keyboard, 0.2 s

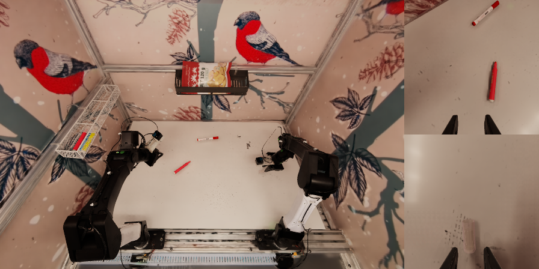R 366 833 442, -32 95 -1, -14 -4 99, 27. L -206 674 437, 39 73 56, 79 4 -61, 26. Camera 874, 1 77 64, 100 -1 0

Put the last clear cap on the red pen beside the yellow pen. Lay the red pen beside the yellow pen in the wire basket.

R> d2 f2 w2 q2 L> d15 f19 w4 e2 l1
